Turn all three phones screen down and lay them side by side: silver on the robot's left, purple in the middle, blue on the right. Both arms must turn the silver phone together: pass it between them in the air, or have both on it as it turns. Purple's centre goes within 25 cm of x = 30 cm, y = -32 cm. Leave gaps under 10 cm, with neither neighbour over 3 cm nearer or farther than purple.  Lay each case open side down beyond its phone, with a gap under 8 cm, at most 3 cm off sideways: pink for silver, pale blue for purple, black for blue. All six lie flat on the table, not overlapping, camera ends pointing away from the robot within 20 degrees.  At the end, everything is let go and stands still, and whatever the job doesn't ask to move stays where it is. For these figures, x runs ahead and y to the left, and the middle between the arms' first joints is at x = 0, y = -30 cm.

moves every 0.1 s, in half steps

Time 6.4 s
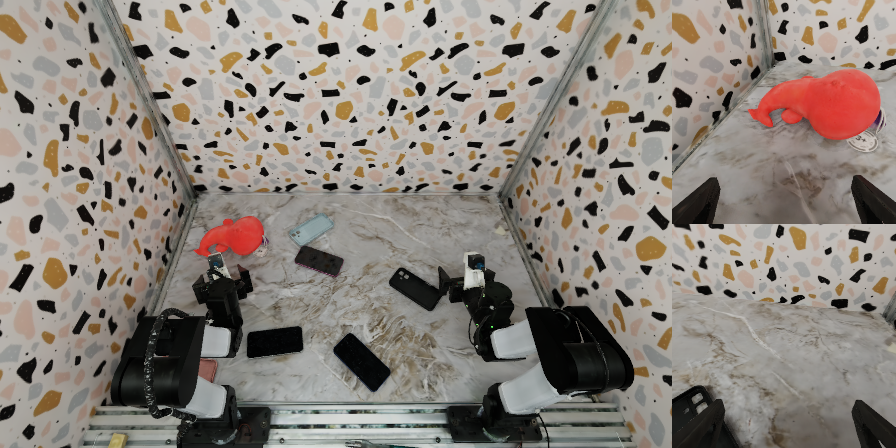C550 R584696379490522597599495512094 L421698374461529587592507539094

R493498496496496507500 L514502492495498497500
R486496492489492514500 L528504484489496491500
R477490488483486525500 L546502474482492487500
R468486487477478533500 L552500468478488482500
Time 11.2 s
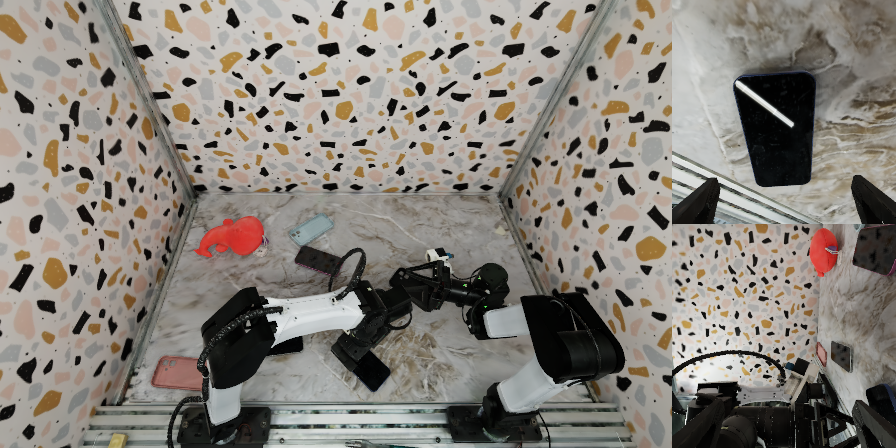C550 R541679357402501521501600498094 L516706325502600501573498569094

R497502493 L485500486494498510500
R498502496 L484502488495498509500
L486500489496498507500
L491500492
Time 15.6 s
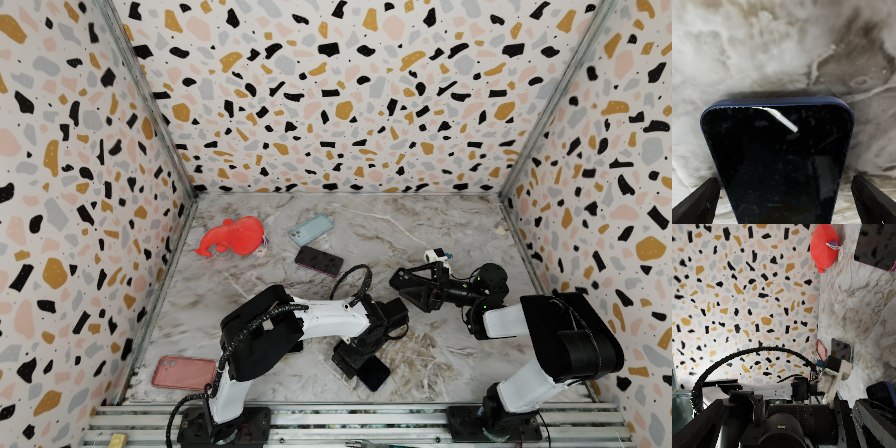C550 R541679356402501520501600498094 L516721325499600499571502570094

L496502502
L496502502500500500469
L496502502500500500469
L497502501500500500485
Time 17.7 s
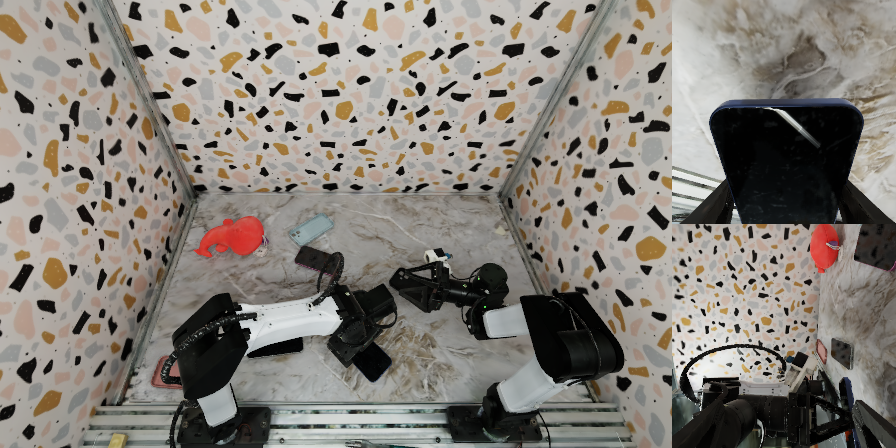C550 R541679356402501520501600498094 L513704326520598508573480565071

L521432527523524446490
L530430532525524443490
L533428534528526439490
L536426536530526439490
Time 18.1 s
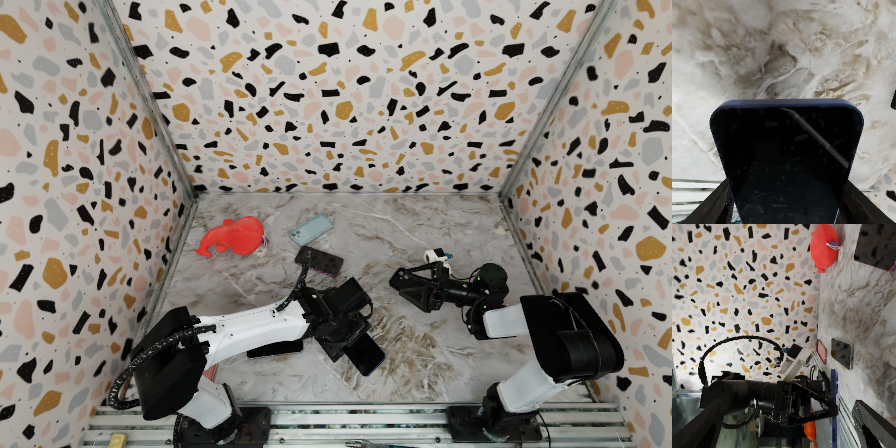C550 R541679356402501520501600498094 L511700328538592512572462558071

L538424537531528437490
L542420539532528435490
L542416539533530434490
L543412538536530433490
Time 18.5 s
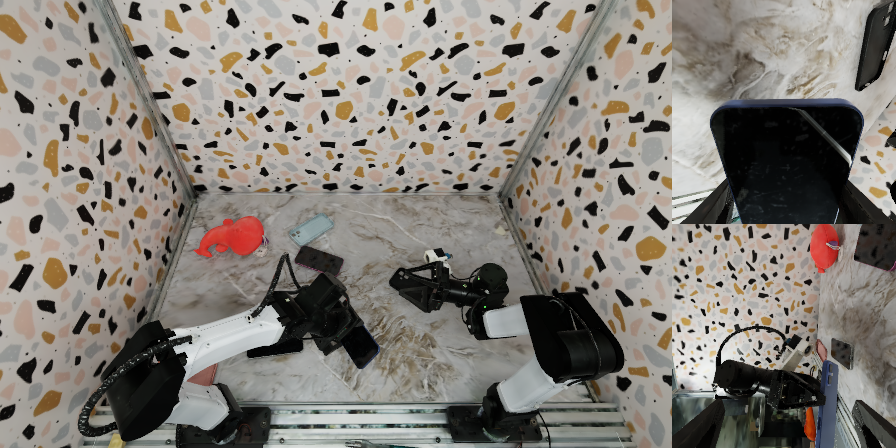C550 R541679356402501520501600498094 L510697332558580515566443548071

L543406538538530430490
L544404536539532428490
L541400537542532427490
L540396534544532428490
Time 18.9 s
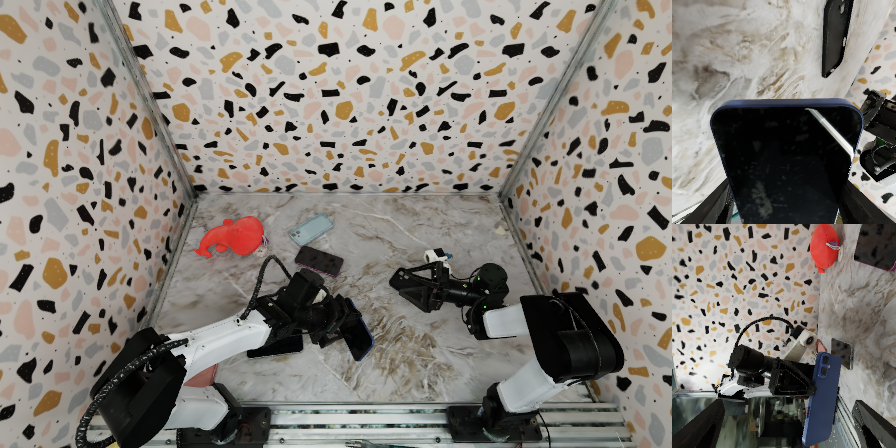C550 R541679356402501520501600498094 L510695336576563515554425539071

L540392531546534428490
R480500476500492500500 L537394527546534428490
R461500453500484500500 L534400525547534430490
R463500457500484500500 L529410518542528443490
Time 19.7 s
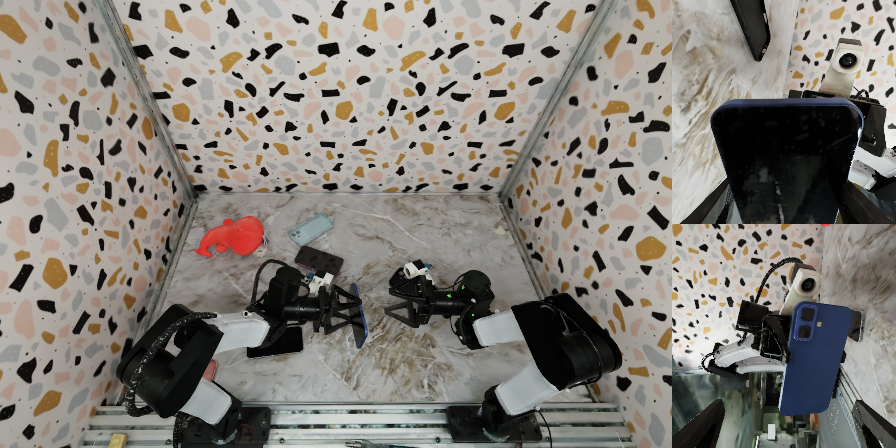C550 R530680343400502502502600496094 L513689342596526509524405519071

R479488473506490501500 L513426506531516465490
R484490481506492501500 L513426506531514468490
R484490481506492501500 L511430505530514469490
R484490481504492500500 L508438502529512471490
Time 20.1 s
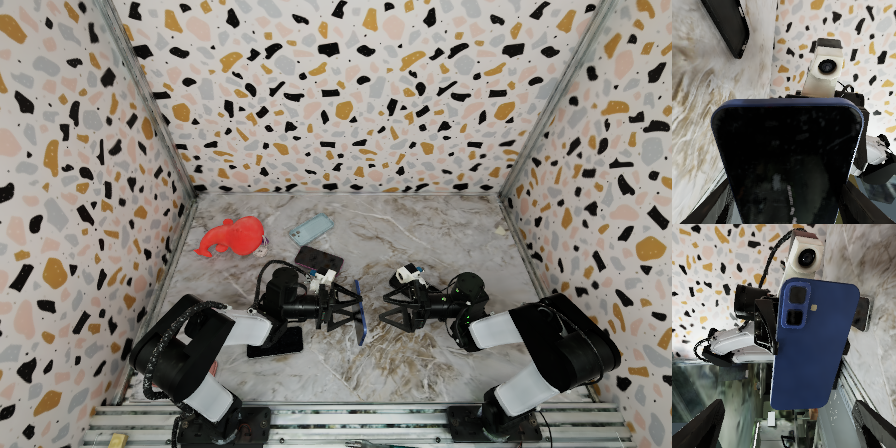C550 R526680339400502495502600497094 L513686342598516506515402514071

R487490483504492500500 L506442501527510474490
R489490487503494502500 L506442501526510476490
R488490488503494502500 L505442503526510476490
R487490487503494502500 L505446503525508478490
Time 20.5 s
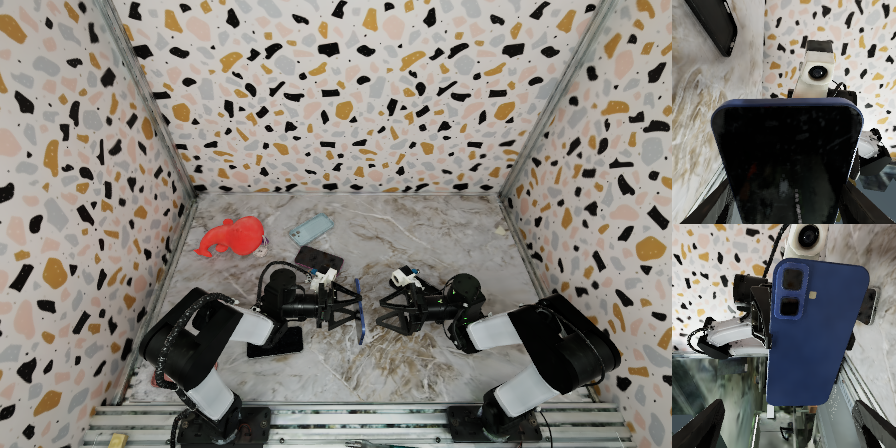C550 R524680336400502491502600497094 L514685343599511505510401512071

R488492488503494502500 L505448503525508478490
R493490493 L504450500524508480490
R497492498 L503452502524506484490
R499492502 L502454501523504486490
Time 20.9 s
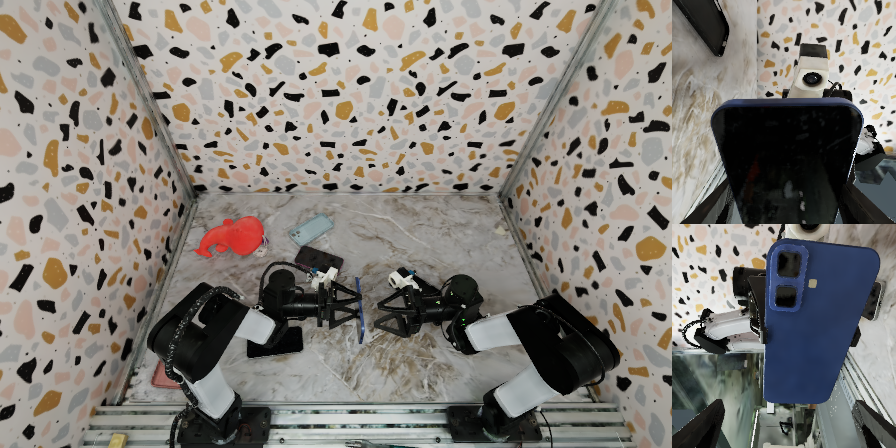C550 R523680335401502489502600498094 L514684343600507503507401510071

R499492502 L502454501522504487490
R499492502 L503458502519504488490
R499492502 L502464504518502490490
R499492502 L502468504514500492490
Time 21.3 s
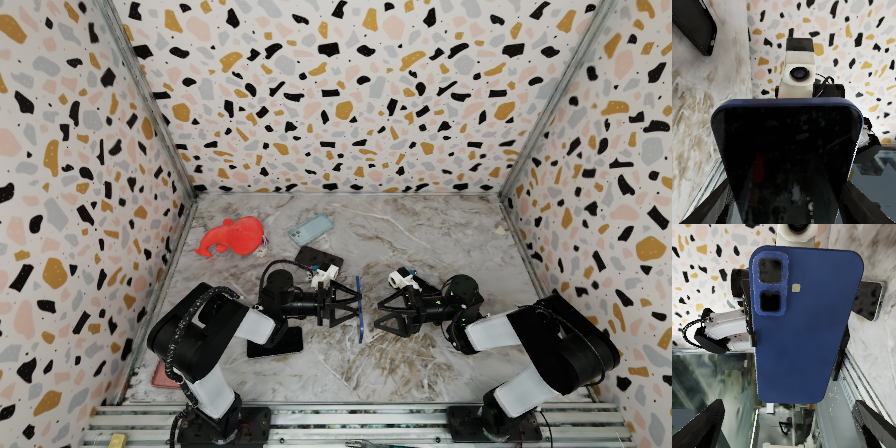C550 R523680335401502489502600498094 L514681342600504502504400505071

R499494502 L503476507511500493490
R499494502 L503482507508500495490
R499494502 L501486505
R499496502 L501496503
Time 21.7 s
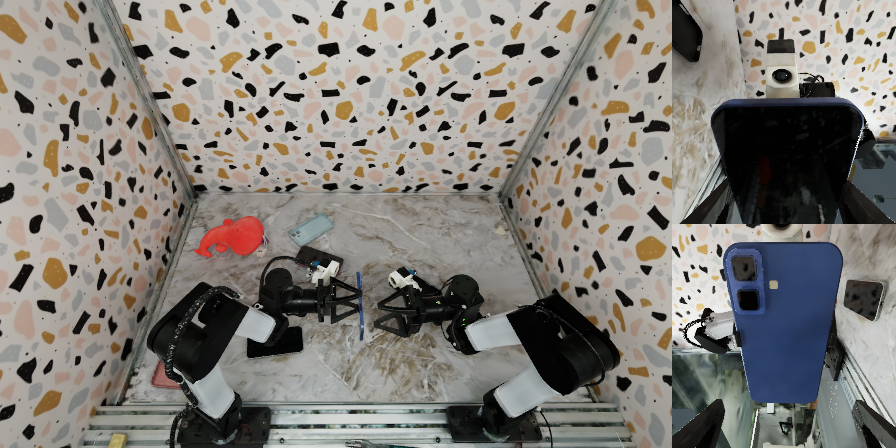C550 R523679335401502489502600498094 L514678343600501501501400500071

R499496502
R499496502
R499496502
R499496502
R499496502
R499496502
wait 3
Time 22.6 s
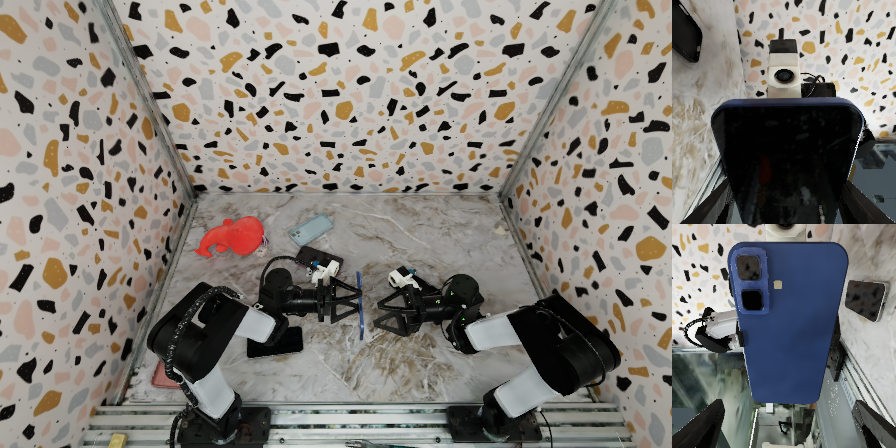C550 R523679335401501489502600499094 L514678343600501501501400500071

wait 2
R485500502498502499500
R472500504497506498500
R472500504497506498500
R475504506495510497500
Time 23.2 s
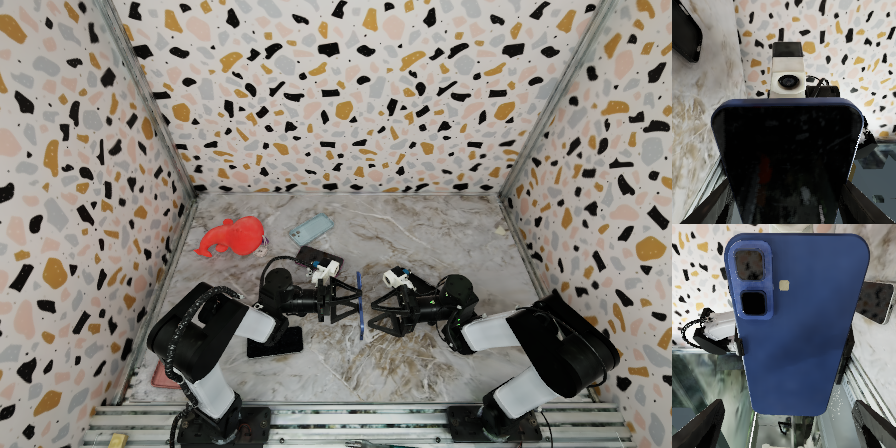C550 R519678334401501489501600499094 L514678343600501501501400500071

R479506508495512497500
R479506508498512496500
R480506509498510496500
R483506508499510497500
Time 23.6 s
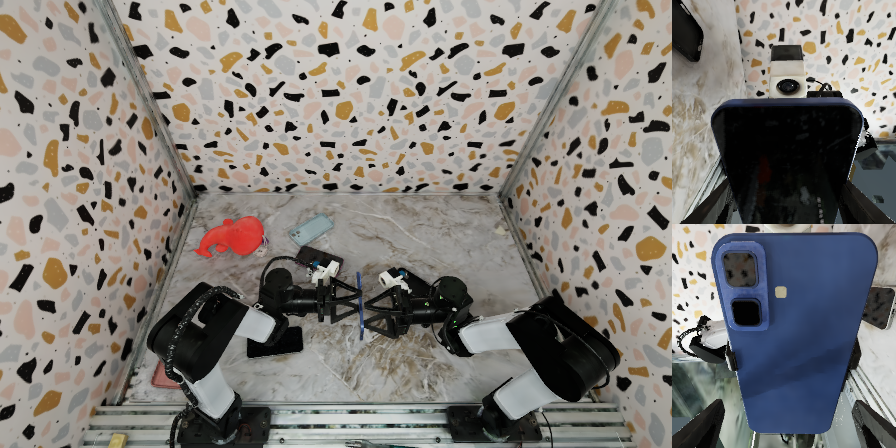C550 R516678334400502493503600498094 L514678343600501501501400501071

R483506508499510497500
R484506507501510498500
R489506507501508498500
R496504507501506498500
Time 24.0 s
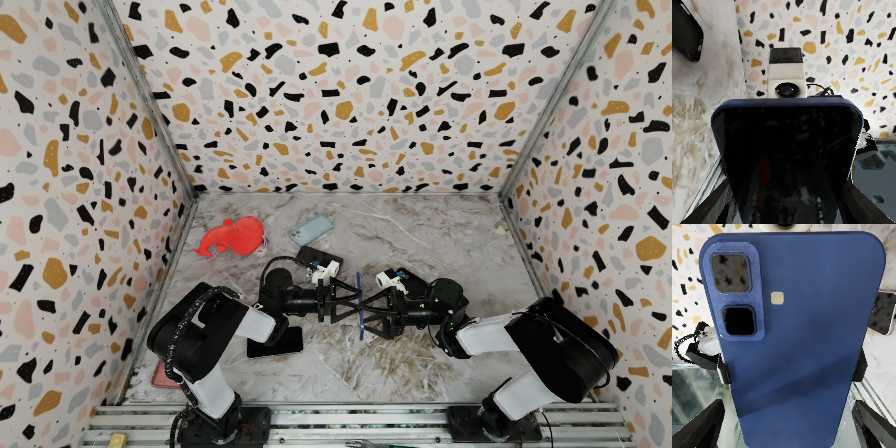C550 R513679334400503496503600497094 L514678343600501501501400501071

R500504507
R500504504
R501504503
hold
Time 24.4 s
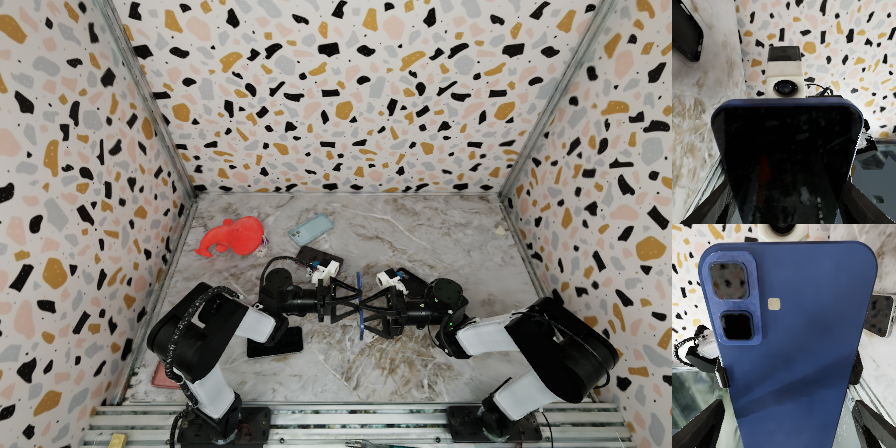C550 R513679335400503498503600497094 L514678343600501501501400501071

hold
hold
R502502501500500500470
R502500501500500500470
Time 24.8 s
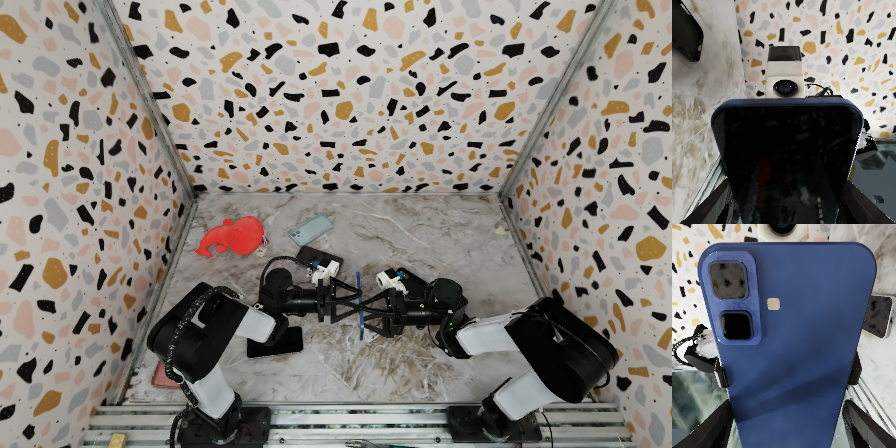C550 R513679335400503498504600498076 L514678343600501501501400501071

R500500500500500500485
R500502500500500500493
R500502500500500500493
R500502500500500500493
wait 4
L500500500500500500523
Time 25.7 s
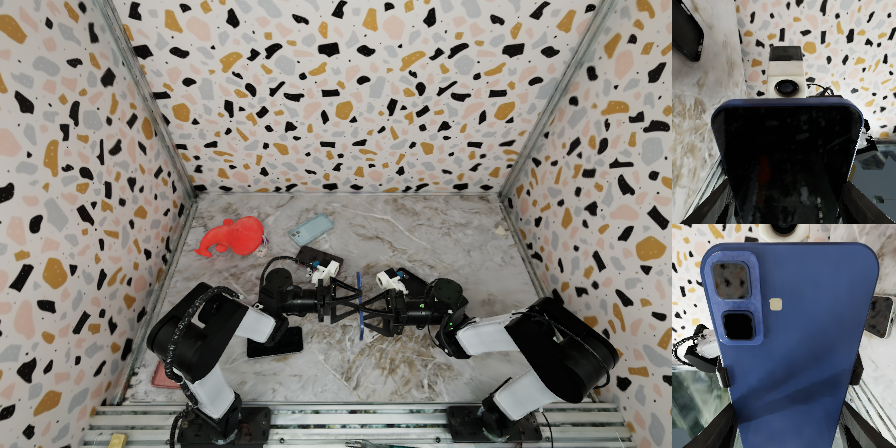C550 R513679335400503498504600498071 L514678343600501501501400501075

L500500500500500500523
L500500500500500500516
hold
R500496500 L500504500
R500496500 L500504500
R509496501502498501490 L487504502499504502500
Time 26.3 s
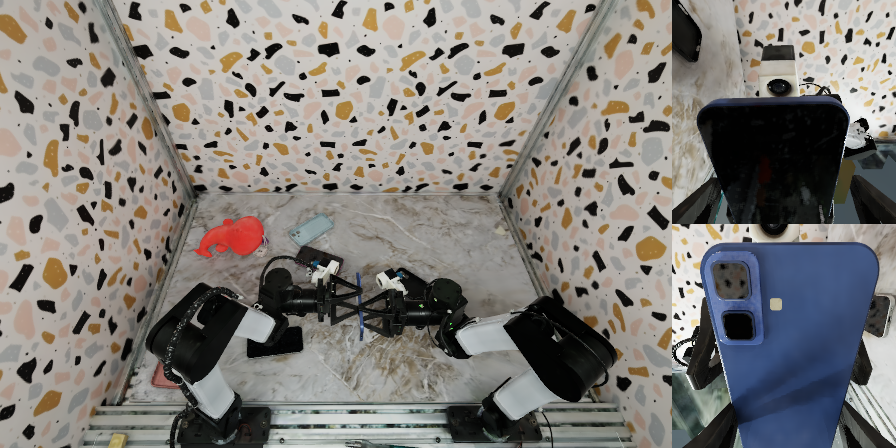C550 R513680335400504498504600497071 L514678343600501501501400500093

R516496500501494503490 L474506501499508502500
R518500497501494494504 L459504498499508502500
R519506493502494485500 L450504493499508502500
R517512487502494473490 L454510495495504509500
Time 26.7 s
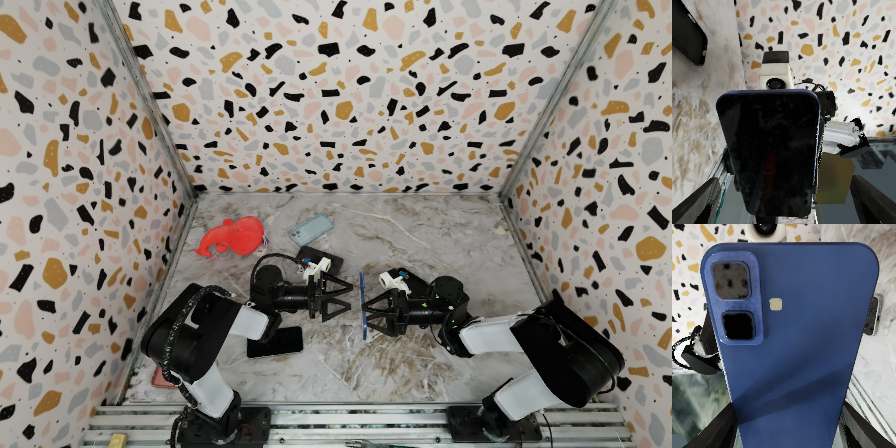C550 R516681335400508498508600497071 L508677345600501502501400500093

R516512486503494464490 L460516501488498516500
R519522488500496458504 L466528514479490527500
R524538487497498451500 L469540523472484534500
R531554484493498446490 L470550538466480540500
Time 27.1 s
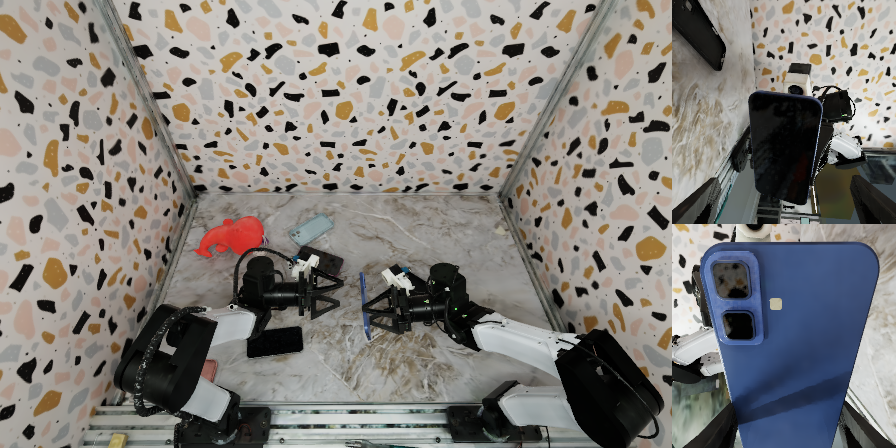C550 R517681335403525498525597502071 L502677348599510508510401504093

R534558479491500445490 L469556547461476544500
R538552476493498446504 L467564550457474547500
R540546473496498449500 L466566547457474547500
R539538475498498450490 L465566546457474547500
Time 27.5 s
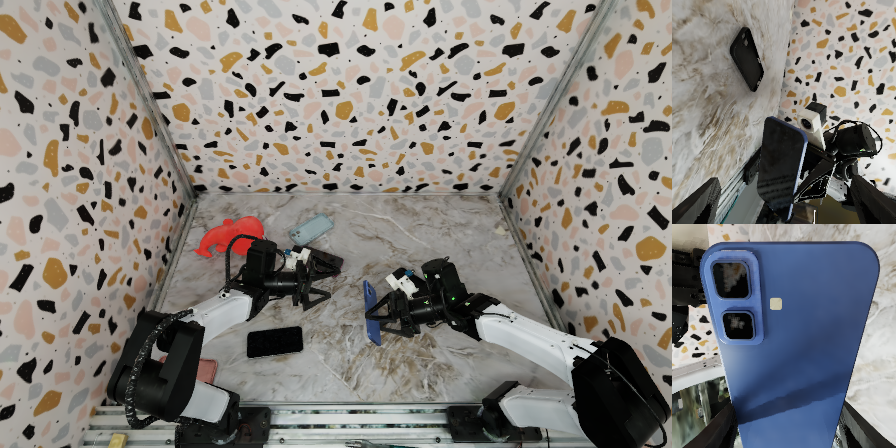C550 R522688334413550499550587500071 L499681357593531519527406520093

R540536473498498450490 L463570550457472547500
R538534472497496451504 L463574553457472547500
R540534473499496452500 L463574553457472547500
R540534473499498452490 L464570555459472545500
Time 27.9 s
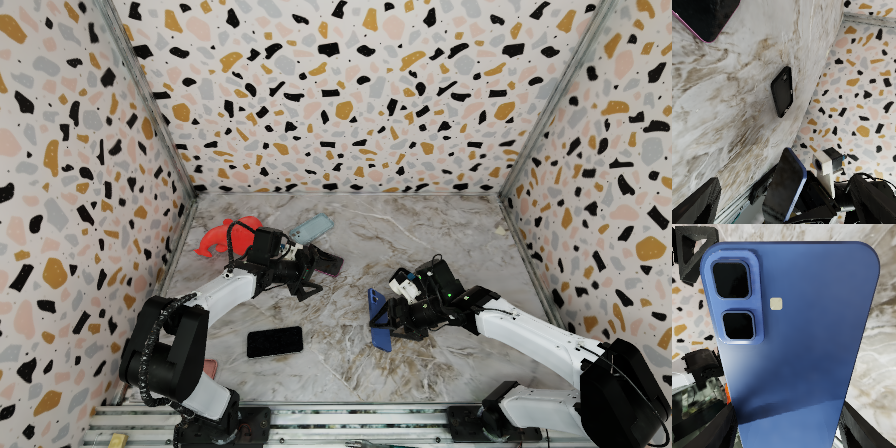C550 R527694332428569499569572501071 L495688367582552525541417538093

R540536473497498451490 L464568555460472546500
R541536476497500451504 L464566555460472546500
R540536480497500451500 L464566551459470545500
R540538480495502450490 L465566546457470544500
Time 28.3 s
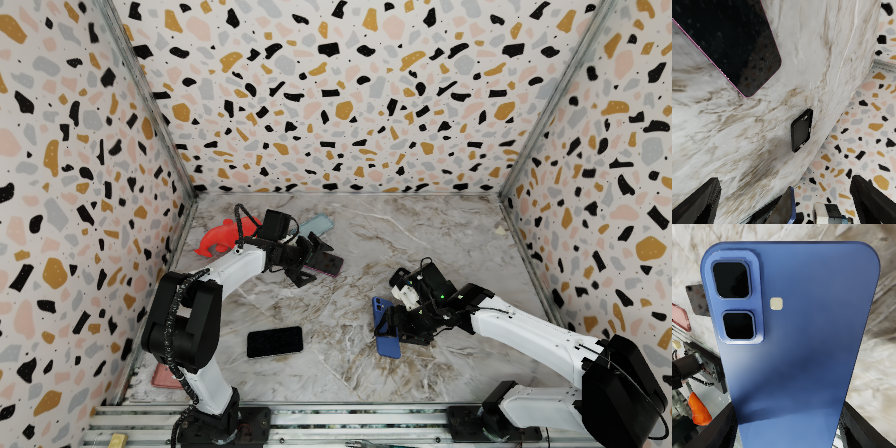C550 R532699330445584500584555503071 L491694380565570528549432554093

R540538480495502450490 L465566542456468546500
R540538480495502450504 L468564537456470546500
R539536482495504450500 L472562530456470546500
R538536483496506449490 L472560523454470545500
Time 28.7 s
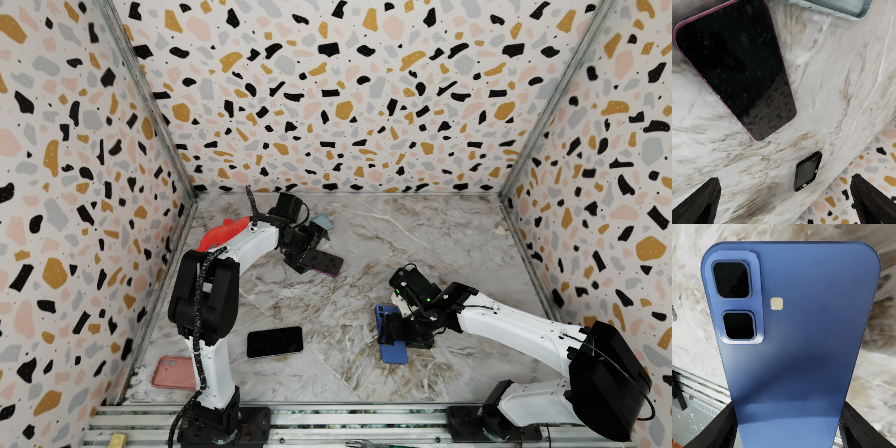C550 R535706328466594500594534505071 L488699392546584527551450570093

R538534483496508449490 L471560517453468546500
R540532485496508449504 L470560510453468546500
R539532486497510447500 L470558503450468547500
R537532485498510454490 L469556493450468547500
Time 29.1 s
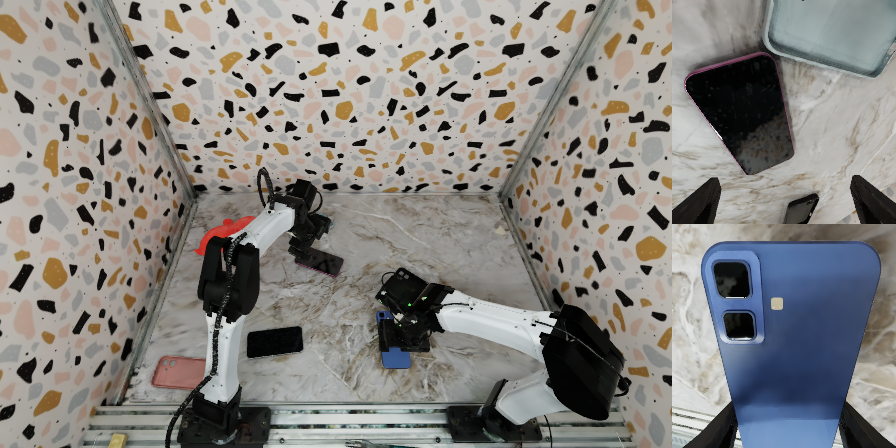C550 R537711327487599501599513506071 L487704402527594521547468582093

R536530487497510458490 L467552485449468549500
R533528488497508470504 L466546468452474544500
R530526490496508479500 L466540456457480537500
R525522490497508486490 L468536445461484530500
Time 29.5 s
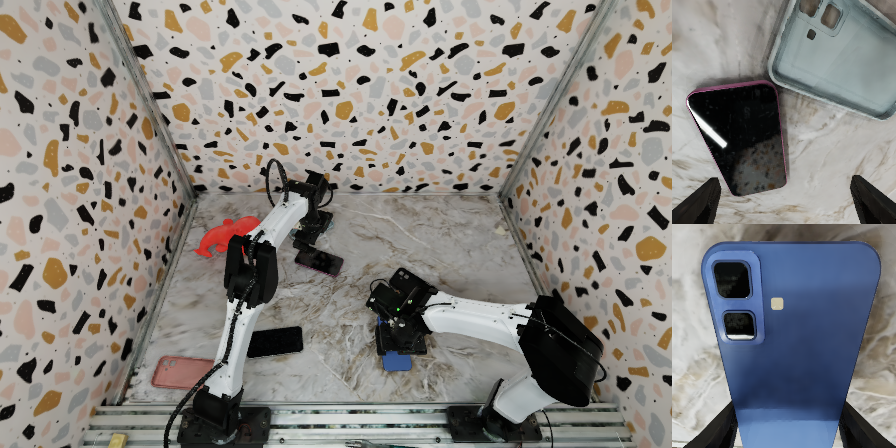C550 R538716328496600502600503505071 L485707407511599513540484590093

R522522487496506488490 L471530447464488525500
R527526483494506487504 L478528451468490522500
R530524478492506486500 L483528452470492519500
R532524478492506486490 L484530450471496517500
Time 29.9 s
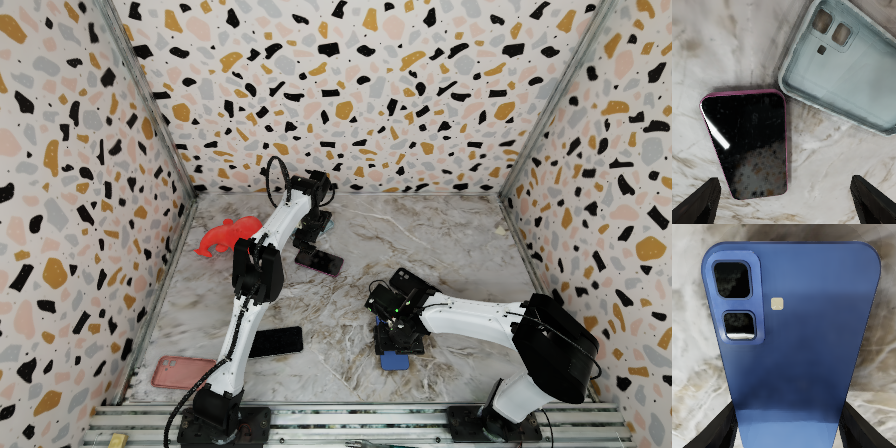C550 R538718329496600504600504504071 L484707407505599509536490593093

R530522478492506486490 L485528448473498514500
R530522478492504486504 L487526452476498513500
R530520478492504486500 L488526455478498513500
R531516477492504486490 L488526458479500511500
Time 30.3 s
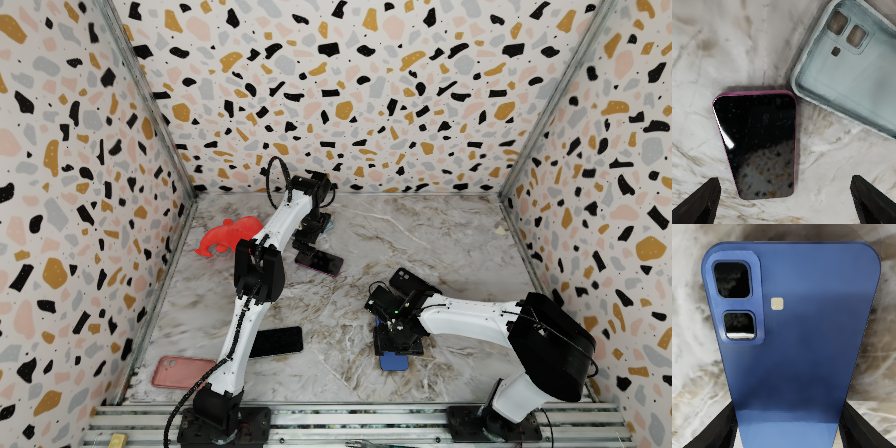C550 R538720329496600504600504504071 L483708406503600506535493593093

R531512477492504486490 L492524463480500509500
R531512477492504486504 L491522469483500508500
R533512476492504486500 L491514476487500506500
R533512476491504485490 L494500487495500501500
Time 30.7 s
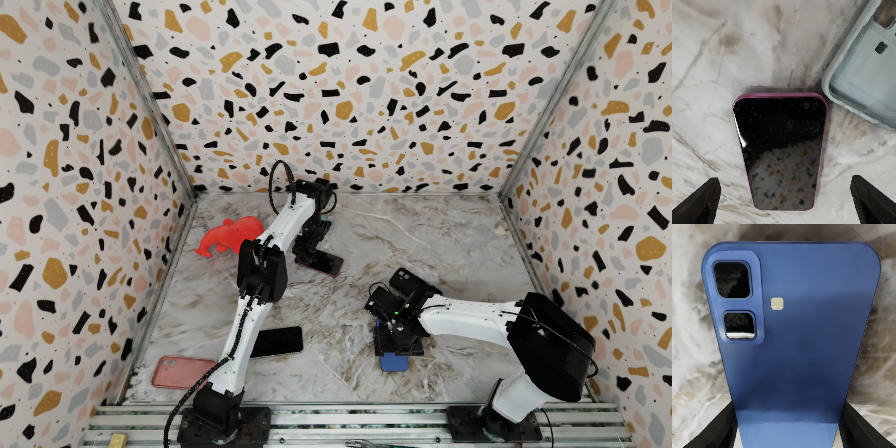C550 R538720328497600504600503504071 L482712402499600498536502593093

R530508478491504488490 L498490496
R521504485495504490504 L500490500
R514502488495502492500 L500490500
R509500494498502496490 L500490500
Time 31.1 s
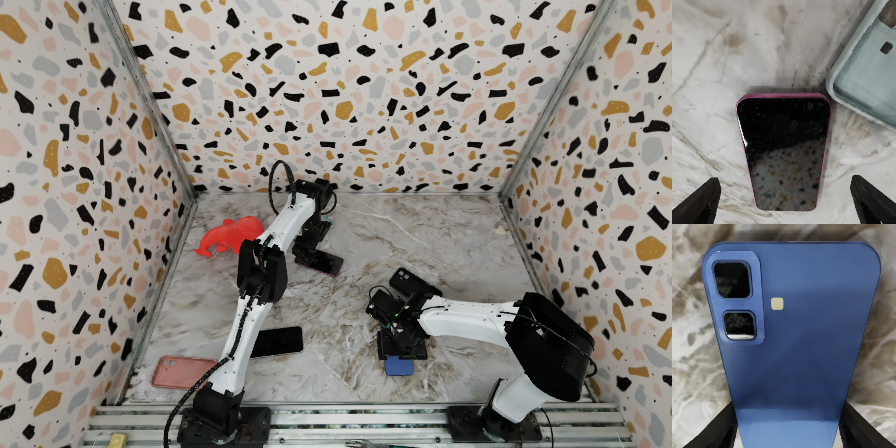C550 R541721326501600501600499502071 L482712401498600497536503593093

R505500496 L500490500
R503500499500500500504 L501488503
L501484505
R499500502500500500490 L503482507
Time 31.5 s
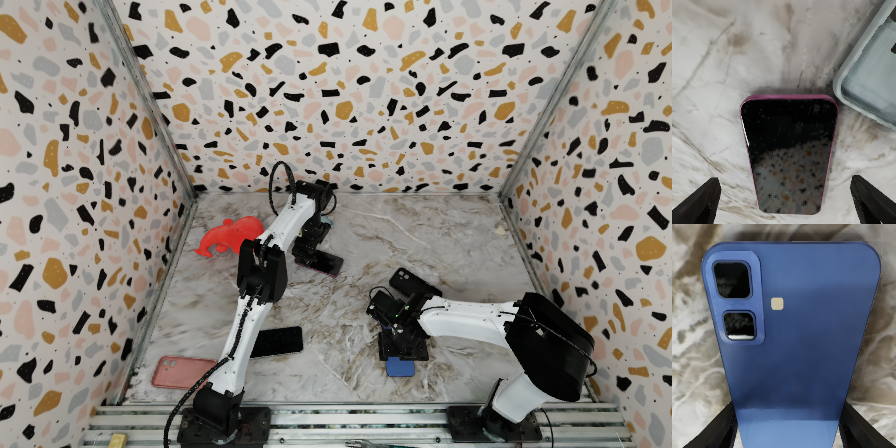C550 R542721326502600500600498502071 L482712401498600496536504593093

L503484507
R499498502500500500504 L501488505
L501496505
R499498502500500500490 L502500504
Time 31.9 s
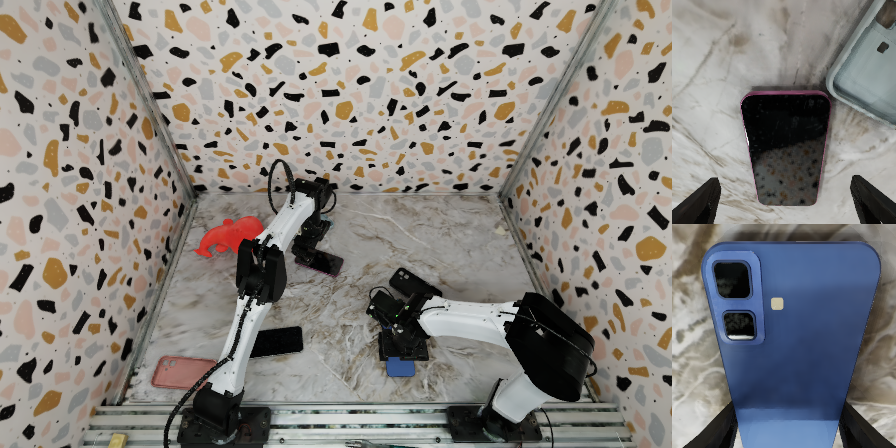C550 R542721325502600500600498502071 L482710401499600498536503593093

L501502503
R496498502501500503504 L501502503
R496498502 L501502503
R496498502501500503490
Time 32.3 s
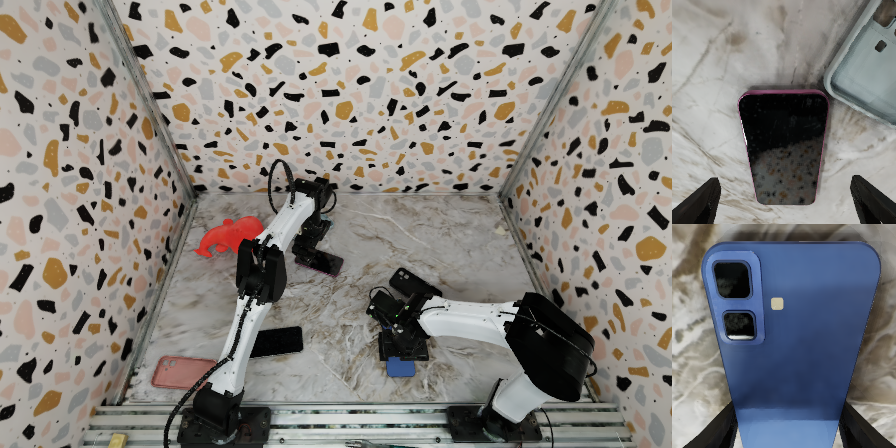C550 R542721325502600500600498502071 L482710401499600498536502593093

R496498502
R496498502501498503504
R496498502
R496498502502498501490
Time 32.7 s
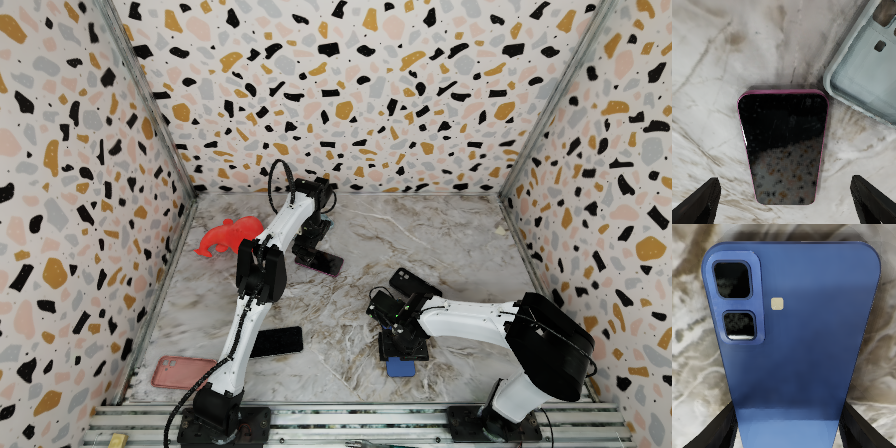C550 R542721325502600500600498502071 L482710401499600498536502593093

R496498502 L501506498
R496498502502500501504 L500510496
R496498502 L500514496
R496498502502500501490 L500516496
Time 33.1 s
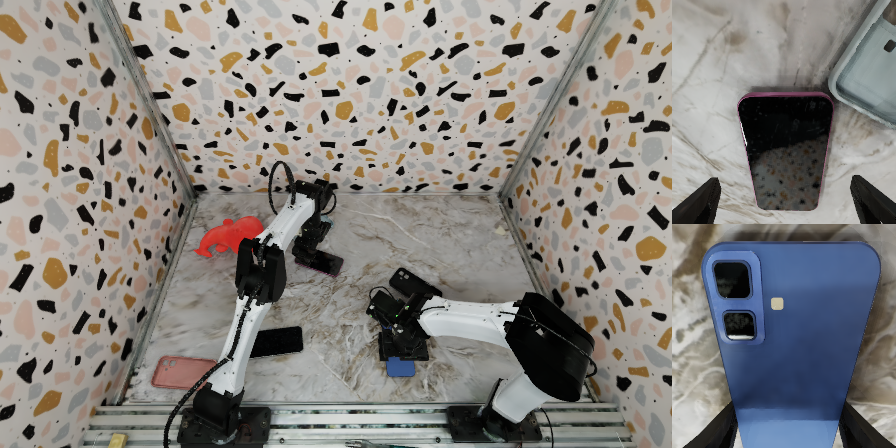C550 R542721325502600500600498502071 L482712401499600498536503593093

L501514498
R499498502500500500504 L502514497
L501508498
R499498502500500500490 L503510499
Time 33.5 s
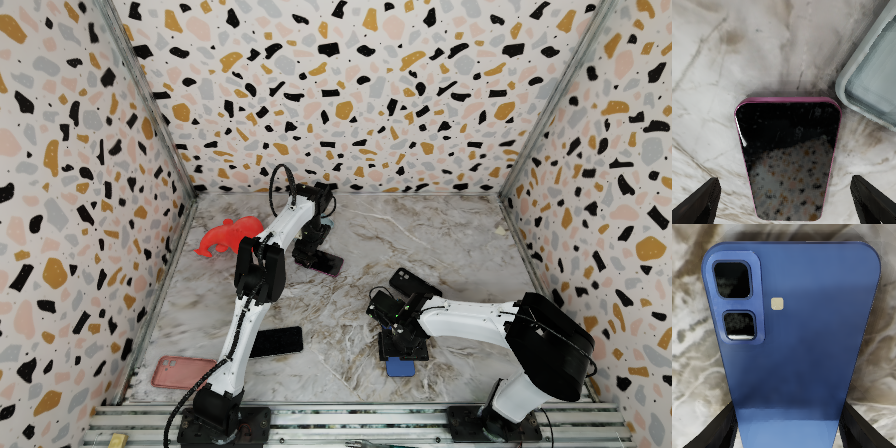C550 R542721326502600500600498502071 L482715401499600498536503593093

L503512499
R499500502500500500504 L502514497
L503514499
R499500502500500500490 L501516498
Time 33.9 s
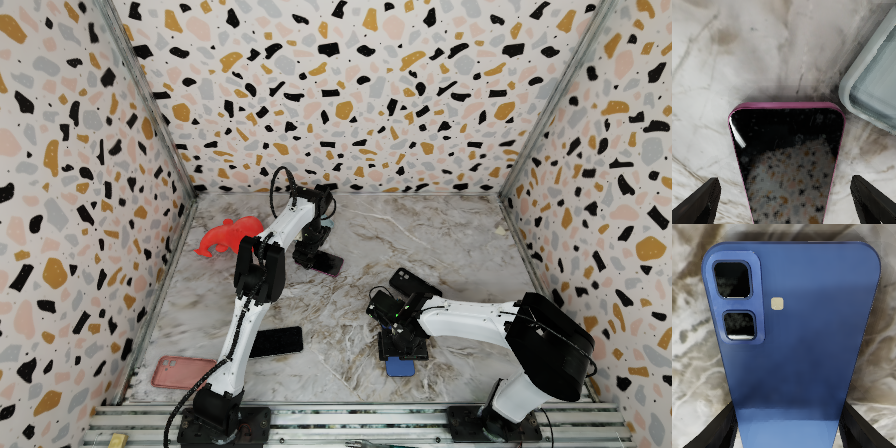C550 R541721326502600500600498502071 L482717401499600498536502593093

L502514497
R500500500500500500504 L500516496
L501516498
R501502498500500500490 L503512499
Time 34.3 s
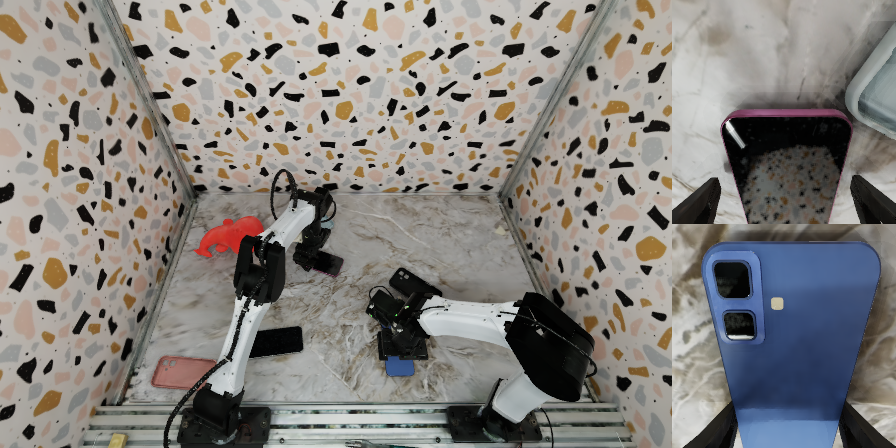C550 R541721326502600501600498502071 L482720401499600498536502593093

L501516498
R501502498500500500504 L500516496
L500518496
R501502498500500500490 L500518496
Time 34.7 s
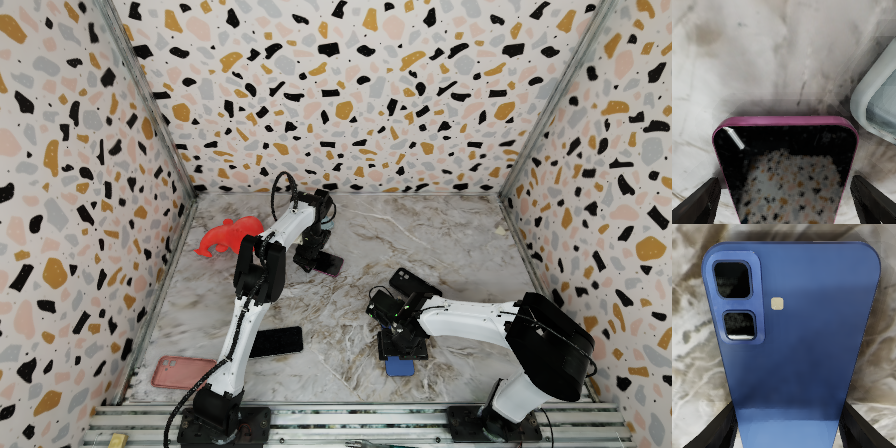C550 R541721326502600501600498502071 L482721401500600499536501593093

L500520496
R503500499500500500504 L501524494
R503502499 L500528493
L498534492
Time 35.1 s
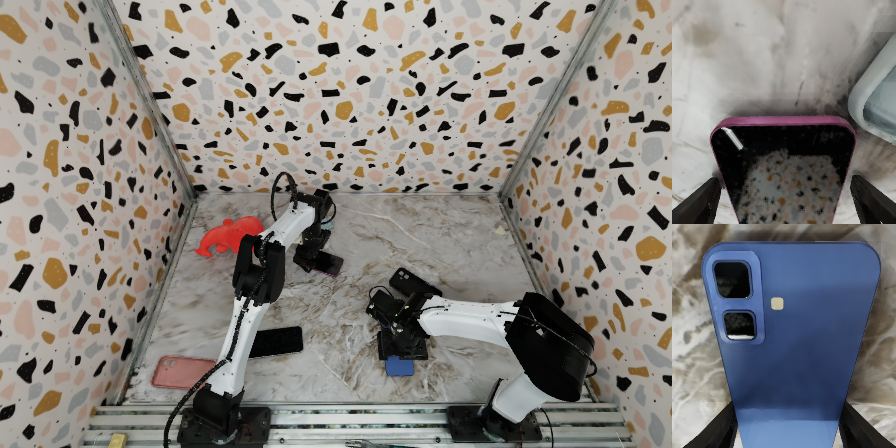C550 R541721326501600501600499502071 L482721401500600500536500593093

R501502498498500499490 L500500500500500500500
hold
R502502497498500499504
R502502497
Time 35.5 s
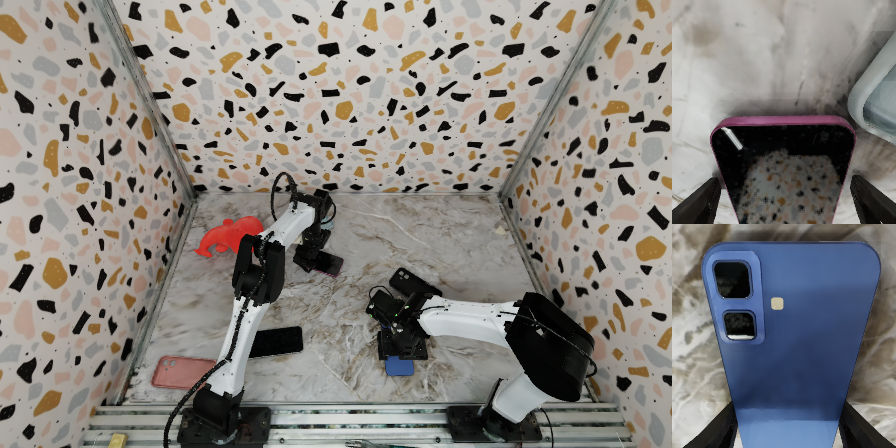C550 R541721326501600501600499502071 L482721401500600500536500593093

R502496497498500499524 L501502503500500500470
R503492499498500499524 L501502503500500500470
R502494497498500499515 L500502500500500500485
R501494498 L500504500500500500493
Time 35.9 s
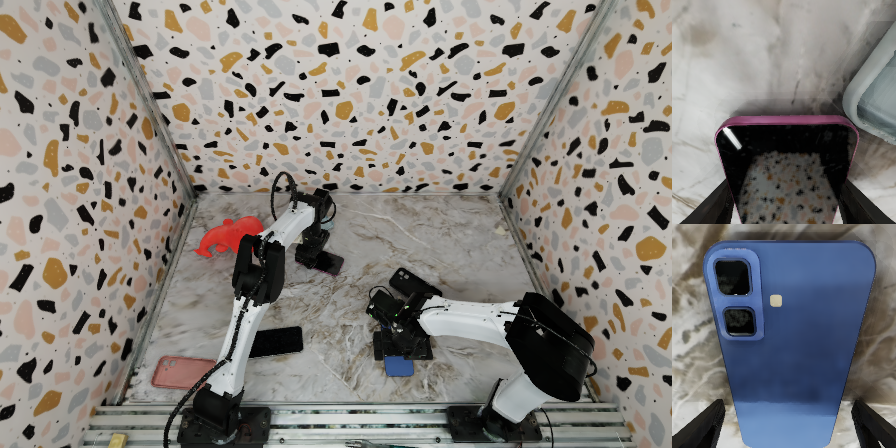C550 R541721326502600501600498502093 L483721401500600500536499593072

R498478499502500501500 L498504499500500500493
R497462501502500504500 L500504500500500500493
R495424504505500508500 L501484503504500498490
R493394507506500509500 L501464505508500498490
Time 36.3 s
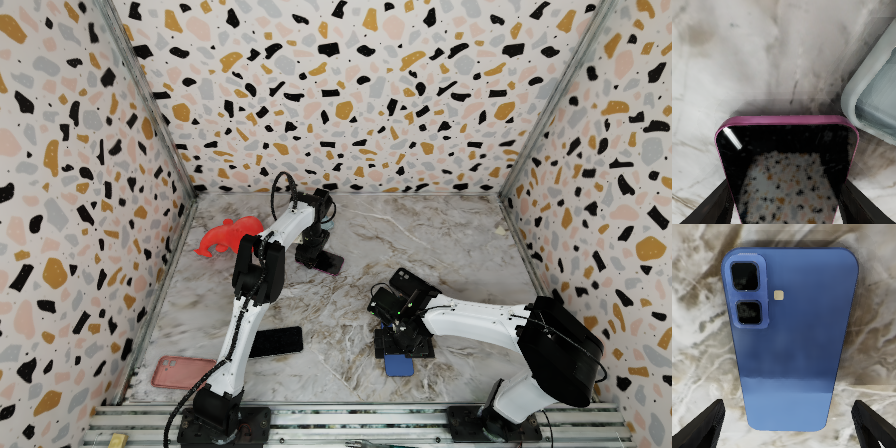C550 R541715326499600503600501502093 L483721402500600501536499593071

R493406503504504512500 L504436509515500495490
R499432497499506513500 L504406512521500492490
R508466491494508510500 L504396512524500491490
R501470494490514520500 L509402501523506486490
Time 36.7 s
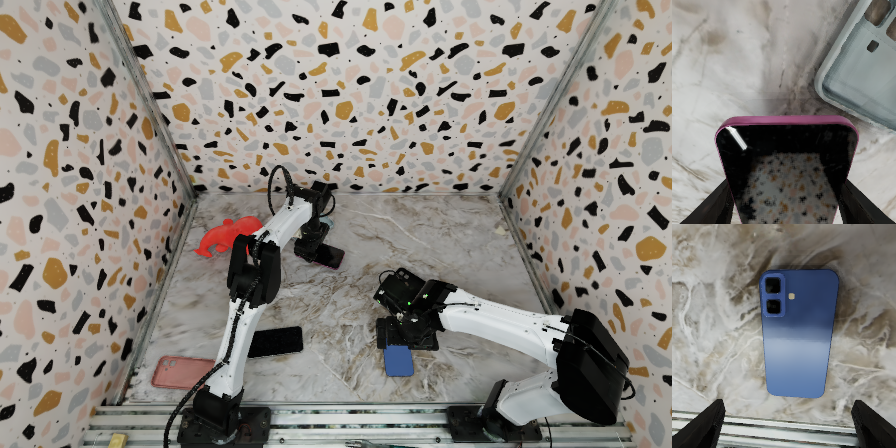C550 R540705328492600506600508500093 L483711403503600508536491593071

R490464497492518533500 L513424487520510482490
R482458499493520542500 L520442470520518475490
R478460498494520545500 L527446467527526467490
R472466499490518548500 L537440471534530460490
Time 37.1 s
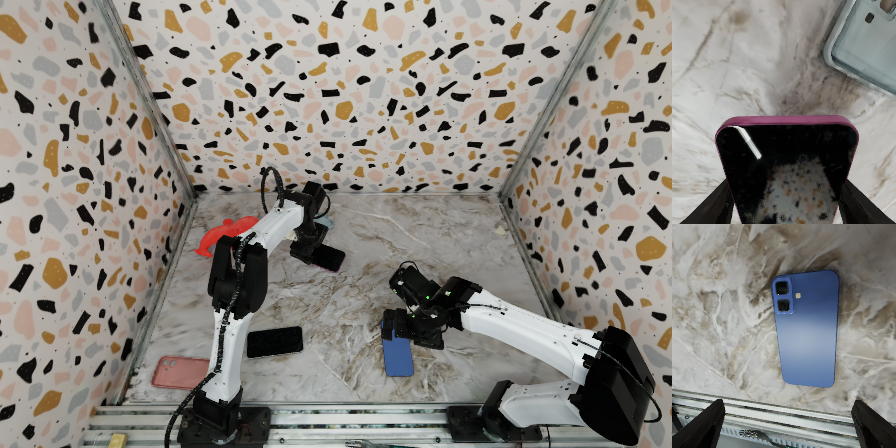C550 R540698328476597506597524491093 L484705394513598512541483589071

R468466502490518550500 L547432477540532454490
R466466505491516553500 L555430479544532452490
R464462506494514555500 L557434476544534452490
R460460508495510558500 L558436470544534452490
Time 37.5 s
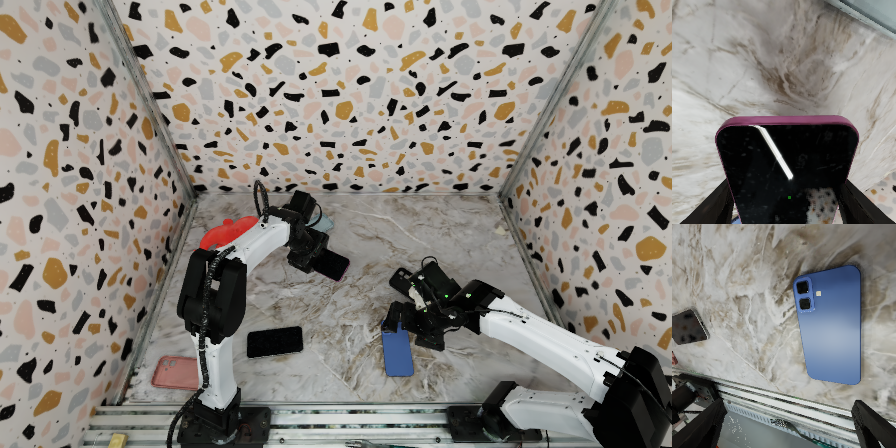C550 R538695329456590507588544480093 L488699385534592521548464580071

R457460509495508558500 L560436466545534450490
R455460512497506559500 L562434463545534450490
R453456511499504560500 L564430460546536448490
R454454514501502564500 L570428458546536448490
